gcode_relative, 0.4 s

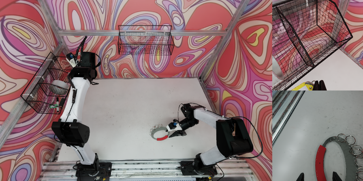R 179 -151 81, -24 73 -64, 95 31 -1, 35. L 438 398 367, 55 68 -49, 79 -62 2, 2. Camera -118 59 880, 63 0 -77, -1 -100 0

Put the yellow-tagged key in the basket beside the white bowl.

T1 G91 G1 X0.0 Y0.0 Z0.0 A0.0 B0.0 C0.0 S35.7
T2 G91 G1 X5.0 Y22.2 Z0.0 A-2.0 B-2.2 C5.7 S0.0
